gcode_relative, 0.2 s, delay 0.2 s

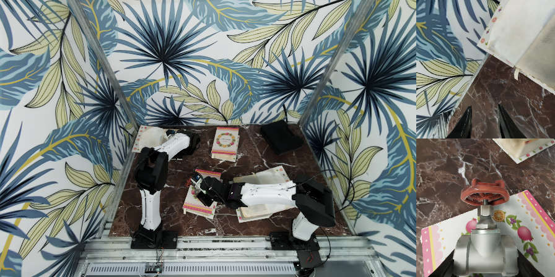R 193 98 99, 44 55 -71, 81 -59 5, 58. L 370 311 147, 20 85 -49, 52 -51 -68, 31. Camera -140 45 879, 64 3 -77, 1 -100 -3

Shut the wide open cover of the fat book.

T1 G91 G1 X0.3 Y0.8 Z0.9 A0.0 B0.0 C0.0 S17.2
T2 G91 G1 X0.0 Y0.0 Z0.0 A0.0 B0.0 C0.0 S31.7
